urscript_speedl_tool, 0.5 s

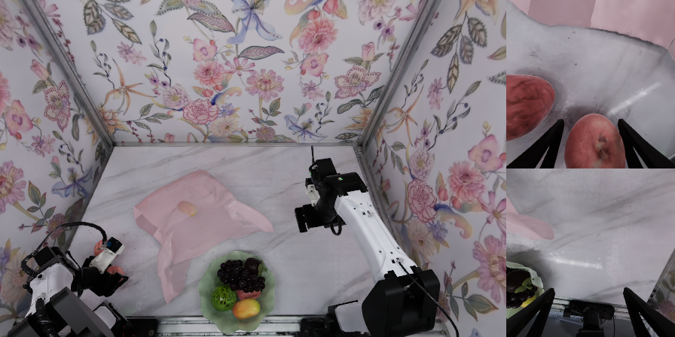R 190 713 382, -2 99 15, 98 -1 18, 92. L -423 852 286, 26 87 42, 87 -2 -49, 74. Camera 884, 0 77 64, 100 -1 0

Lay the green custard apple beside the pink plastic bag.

speedl(in_tool([0.000, 0.000, 0.000, 0.00, 0.00, 0.00]), a=5) # right
rq_move(6) # right
speedl(in_tool([0.015, 0.001, -0.044, -0.01, 0.00, 0.00]), a=5) # left
rq_move(53) # left
